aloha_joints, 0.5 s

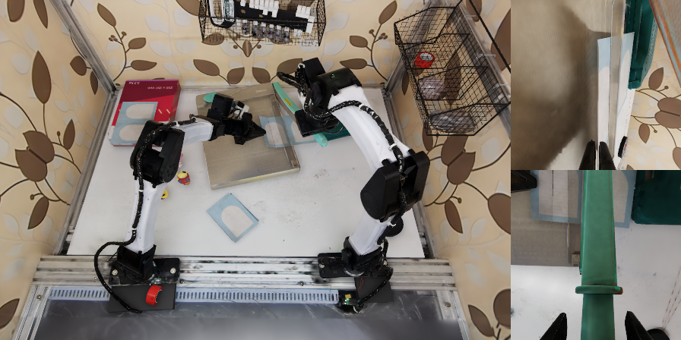R joints 21 98 99 -78 6 6, 334 -193 225, 25 -1 -97, 22 -97 7, 44. L joints -28 136 93 -2 45 -55, 456 -56 65, 15 -86 -49, 7 -49 87, 1. Camera -185 -30 919, 50 0 -87, -3 -100 -2
[-0.481, 2.380, 1.628, -0.035, 0.779, -0.968, 0.01, 0.361, 1.717, 1.736, -1.369, 0.111, 0.106, 0.48]

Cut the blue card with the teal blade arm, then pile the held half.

[-0.487, 2.384, 1.630, -0.022, 0.749, -0.991, 0.00, 0.361, 1.717, 1.736, -1.369, 0.111, 0.106, 0.48]
